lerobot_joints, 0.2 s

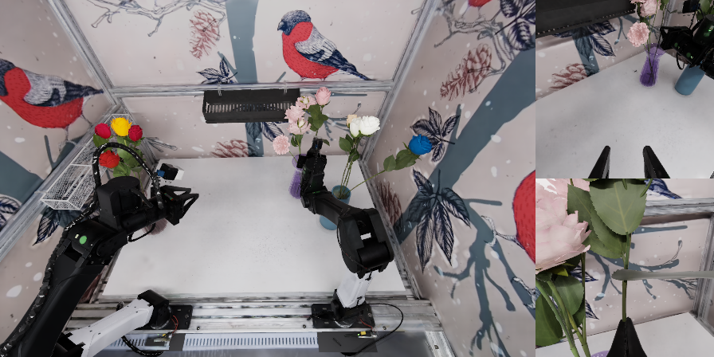R joints 15 100 62 44 28 1, 523 -241 284, 98 -20 6, -20 -98 -8, 3. L joints -25 53 74 -46 11 6, 248 154 368, 72 -54 -43, -60 -80 -1, 30. Camera -120 -74 871, 64 1 -77, -1 -100 -2
{"right_j1.pos": 15.3, "right_j2.pos": 100.4, "right_j3.pos": 62.1, "right_j4.pos": 43.6, "right_j5.pos": 27.6, "right_j6.pos": 1.3, "right_grip.pos": 3, "left_j1.pos": -24.5, "left_j2.pos": 53.4, "left_j3.pos": 74.0, "left_j4.pos": -45.7, "left_j5.pos": 11.0, "left_j6.pos": 5.7, "left_grip.pos": 32}

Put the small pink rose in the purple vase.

{"right_j1.pos": 15.9, "right_j2.pos": 101.7, "right_j3.pos": 61.5, "right_j4.pos": 45.1, "right_j5.pos": 28.0, "right_j6.pos": 1.4, "right_grip.pos": 0, "left_j1.pos": -24.5, "left_j2.pos": 53.4, "left_j3.pos": 74.0, "left_j4.pos": -45.7, "left_j5.pos": 11.0, "left_j6.pos": 5.7, "left_grip.pos": 32}
